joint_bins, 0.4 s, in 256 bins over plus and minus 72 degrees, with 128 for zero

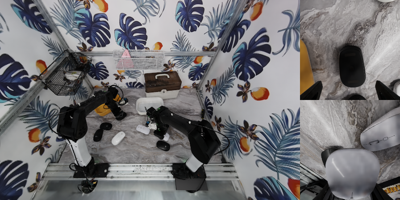R joints 40 98 70 -72 3 -21, 205 -147 88, -11 -15 -98, 88 -48 -2, 55. L joints -14 114 89 -57 6 40, 394 197 82, 11 -13 -99, -79 -61 -1, 87. Camera -56 -62 796, 63 0 -78, 0 -100 0

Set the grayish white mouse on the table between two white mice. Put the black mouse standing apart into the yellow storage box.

128 128 128 128 128 128 40 128 128 128 128 128 129 241
